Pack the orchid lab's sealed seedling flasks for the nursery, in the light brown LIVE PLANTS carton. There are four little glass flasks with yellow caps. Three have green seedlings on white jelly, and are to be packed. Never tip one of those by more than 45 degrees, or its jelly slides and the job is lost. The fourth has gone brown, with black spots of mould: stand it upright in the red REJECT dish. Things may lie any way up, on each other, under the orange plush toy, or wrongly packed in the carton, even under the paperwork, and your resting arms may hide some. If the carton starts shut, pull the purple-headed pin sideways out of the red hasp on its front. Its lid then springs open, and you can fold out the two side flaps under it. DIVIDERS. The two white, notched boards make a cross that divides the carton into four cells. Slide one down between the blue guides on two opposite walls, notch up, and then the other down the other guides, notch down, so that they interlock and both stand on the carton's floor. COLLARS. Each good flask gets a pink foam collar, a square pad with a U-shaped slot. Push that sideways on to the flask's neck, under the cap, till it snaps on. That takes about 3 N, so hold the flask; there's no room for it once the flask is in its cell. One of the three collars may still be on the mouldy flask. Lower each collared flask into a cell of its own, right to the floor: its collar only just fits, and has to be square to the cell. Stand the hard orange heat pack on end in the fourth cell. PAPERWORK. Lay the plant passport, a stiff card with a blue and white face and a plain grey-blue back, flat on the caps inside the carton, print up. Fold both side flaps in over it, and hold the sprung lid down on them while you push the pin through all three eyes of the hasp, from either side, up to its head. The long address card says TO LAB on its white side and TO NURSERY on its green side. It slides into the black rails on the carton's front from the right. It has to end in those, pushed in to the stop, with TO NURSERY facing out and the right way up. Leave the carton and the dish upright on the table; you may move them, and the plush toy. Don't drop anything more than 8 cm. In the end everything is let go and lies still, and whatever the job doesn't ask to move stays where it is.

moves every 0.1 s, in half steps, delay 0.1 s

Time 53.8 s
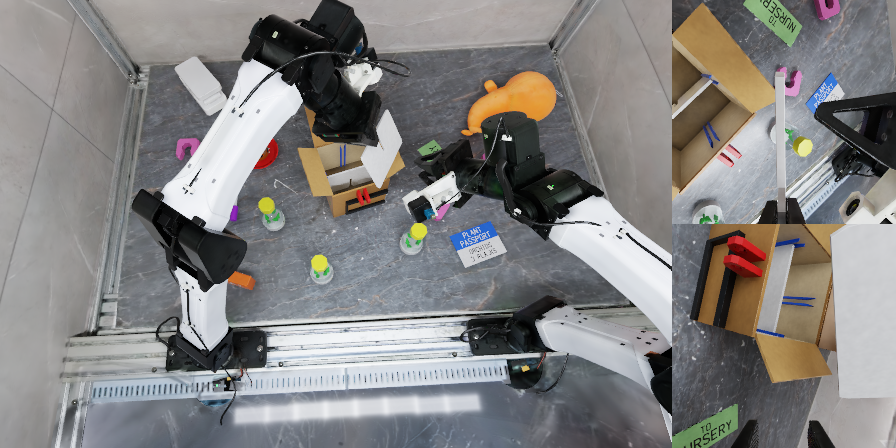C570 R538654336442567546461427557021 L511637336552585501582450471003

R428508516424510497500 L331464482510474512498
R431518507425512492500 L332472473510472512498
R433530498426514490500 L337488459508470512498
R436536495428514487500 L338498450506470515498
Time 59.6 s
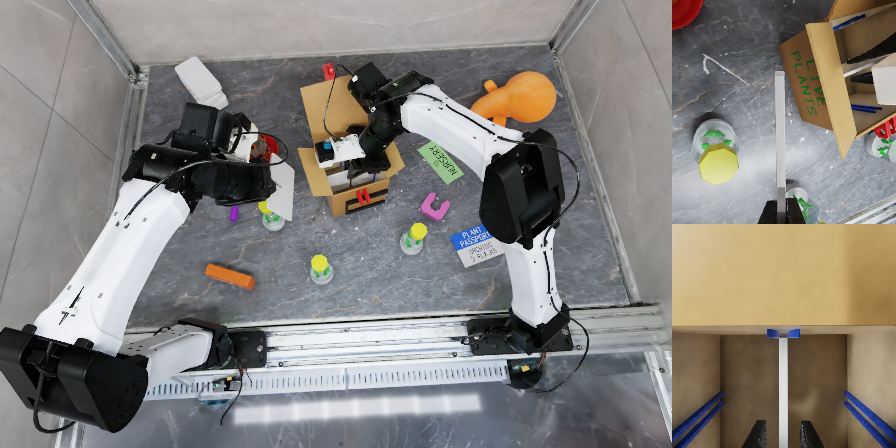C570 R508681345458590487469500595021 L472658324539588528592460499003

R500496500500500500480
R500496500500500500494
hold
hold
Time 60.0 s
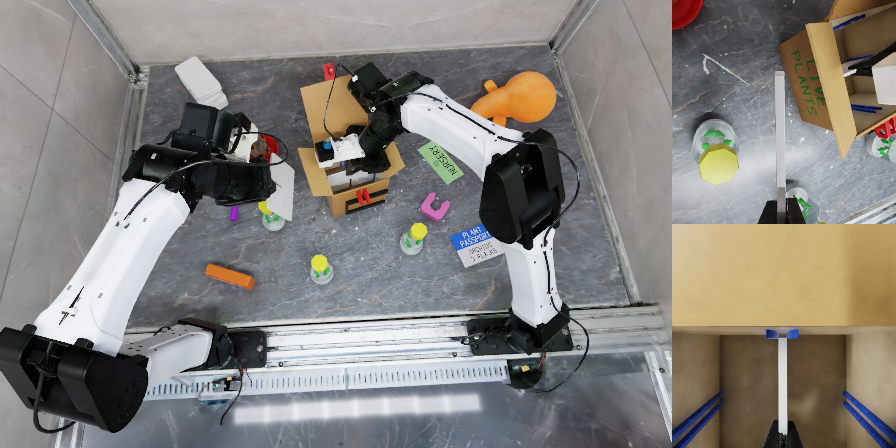C570 R508681345458590487469499595003 L472658324539588528592460499003

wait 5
R499488498
R501480496498500501498
R500464494
R499452490
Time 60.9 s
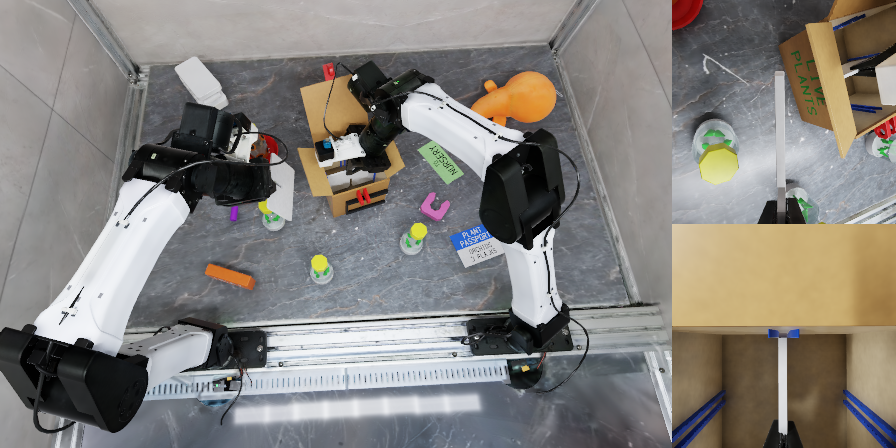C570 R508680345459590487469500595003 L472658324539588528592460499003

R501440489496500501498
R502432487
R503418489501500502498
R505412488505500503498
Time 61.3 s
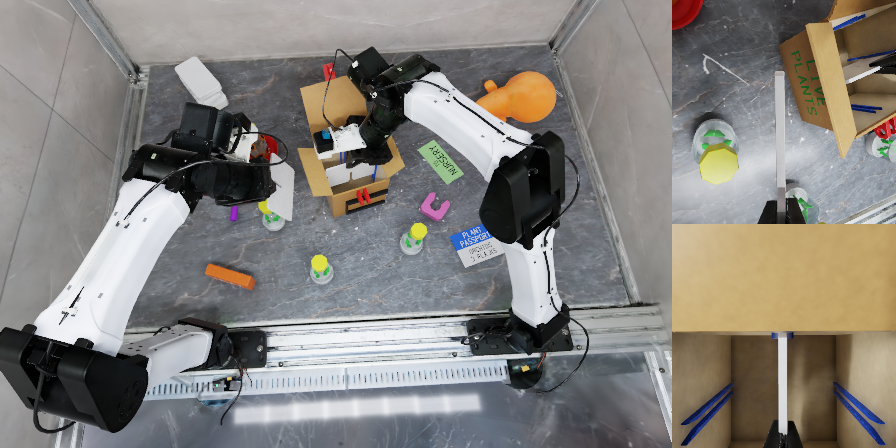C570 R508669345458590487469499595003 L472658324539588528592460499003

R508410485509500502498
R510408485513502501498
R508412485515500502498
R504418484513500502498
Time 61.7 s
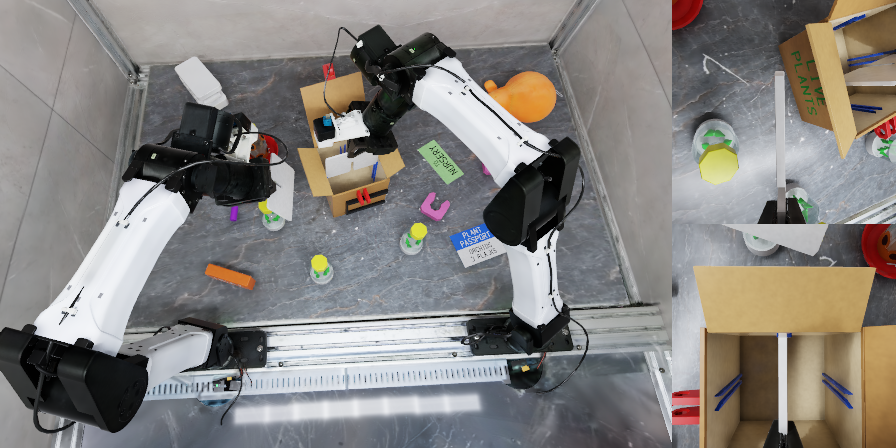C570 R509656343456590491469494595003 L472658324539588528592460499003

R500442492511500503498
R498462499509502504498
R498482501506502500498
R499488502
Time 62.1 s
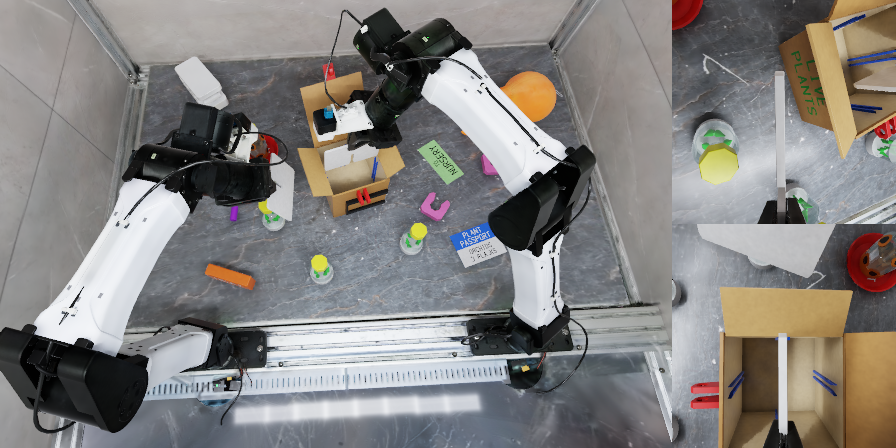C570 R509651342455589493468491595003 L472658324539588528592460499003

R497488503
R497488505505502503498
R495488505505502503498
R495490504505502503498
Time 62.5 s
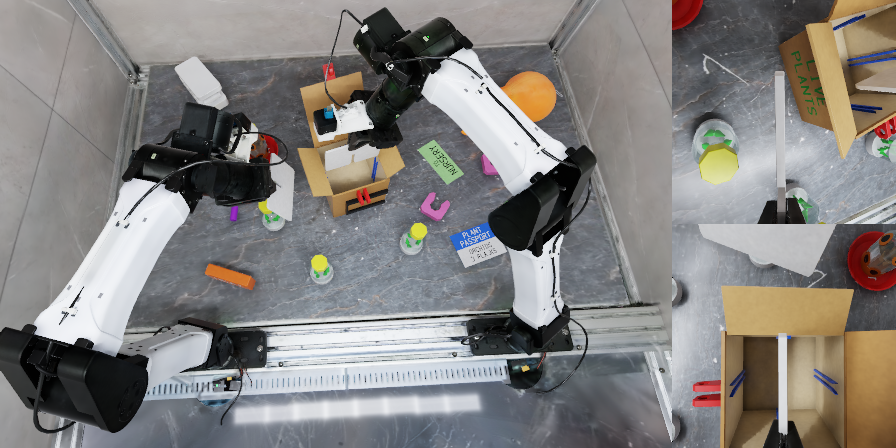C570 R509651342456589493469492595003 L472658324539588528592460499003

R495490504
R497490503
R499492502
R499494502
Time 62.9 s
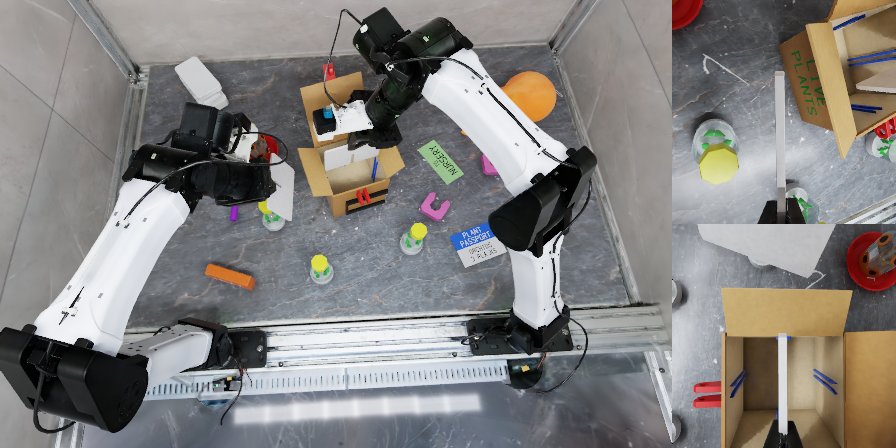C570 R509650342456589494469491595003 L472658324539588528592460499003

R499496502
hold
R500504500
R500504500
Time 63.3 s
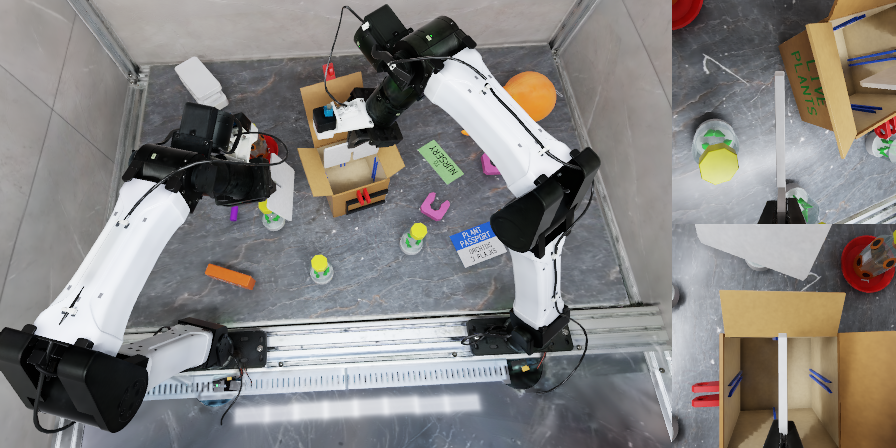C570 R509649342455589496470489595003 L472658324539588528592460499003

R500504500
R500504500
R500504500
R500504500
R500504500
hold
R502496493 L490486494
R502488485497500497498 L482472488500502500498
R506462477498502499498 L477448477496502501498
R511436472498506501498 L472422475498500501498
R543436492493522506498 L492416494492490509498
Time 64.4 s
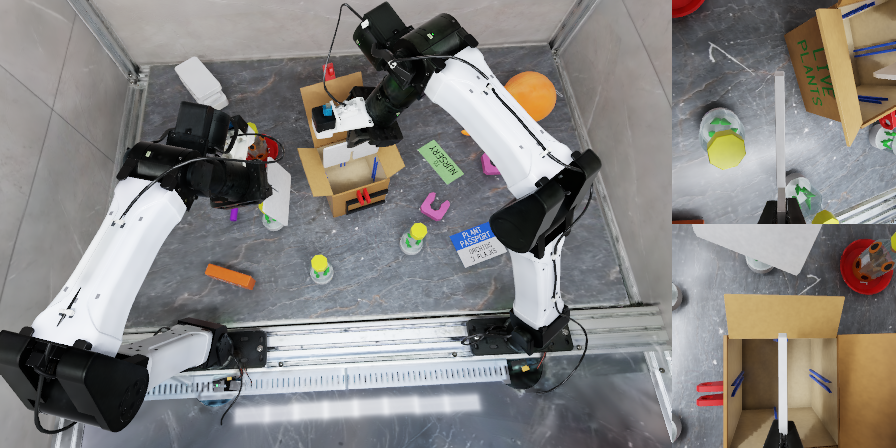C570 R509644341454589497471488595003 L469652321537589526592461501003

R574448512486538510498 L510430507484480517498
R607464524483552513498 L534448526479472527498
R627472537482562516498 L547466532478466531498
R628482532485566519498 L551472531485462533498
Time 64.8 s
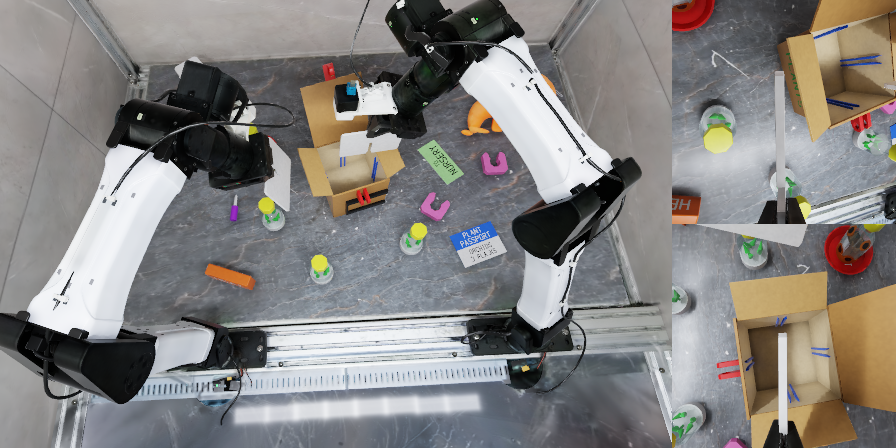C570 R524639343452588502493494600003 L476644326529593521595469508003

R619486524486564523498 L550470529491460536498
R619496510486566525498 L565472525502460535498
R621500503487568527498 L578474526508460535498
R623514488486570525498 L585498528511464530498
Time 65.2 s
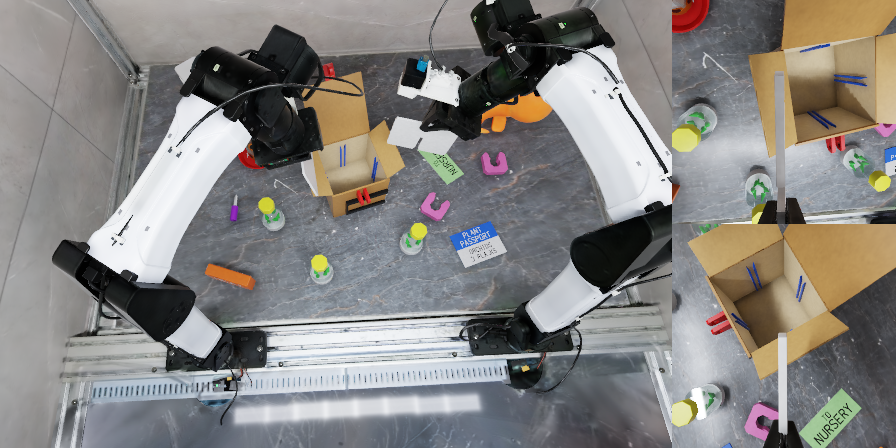C570 R546639343449585513529503596003 L493640331513597522597483520003

R623522478488570524498 L585518536512468526498
R593522476491556519498 L565542552511474516498
R564516478492540515498 L553552570512480507498
R527506494497522511498 L522548554511486503498
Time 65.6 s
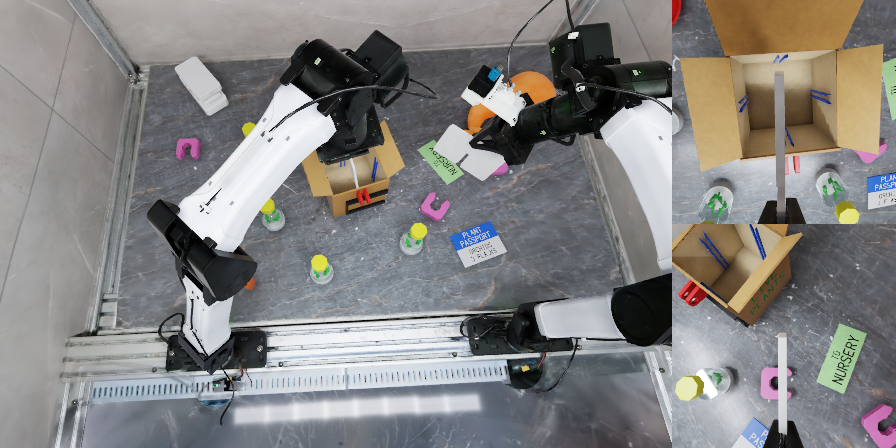C570 R565643337450583526559511580003 L510649337502597524596491528003

R507504502499510511498 L505534538513490502498
R500502506500504508498 L491518521511492501498
R500502506500502508498 L487504512509494502498
R499500504500502506498 L489480512512494499498
